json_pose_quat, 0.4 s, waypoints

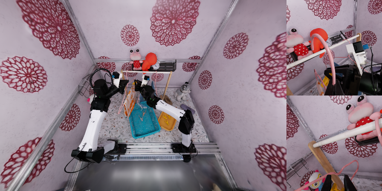R 440 111 410, 86 50 14, 50 -72 -48, 19. L 344 168 492, 74 -67 -2, -67 -73 -10, 3. Camera -112 56 891, 63 0 -77, 0 -100 0
{"right": {"position": [0.440, 0.111, 0.410], "rotation": [0.372, -0.656, -0.008, -0.657], "gripper": 0.019}, "left": {"position": [0.344, 0.168, 0.492], "rotation": [0.219, 0.650, -0.292, 0.666], "gripper": 0.003}}

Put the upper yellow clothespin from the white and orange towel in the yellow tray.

{"right": {"position": [0.441, 0.113, 0.407], "rotation": [0.376, -0.658, -0.014, -0.653], "gripper": 0.017}, "left": {"position": [0.345, 0.168, 0.491], "rotation": [0.219, 0.651, -0.294, 0.665], "gripper": 0.000}}
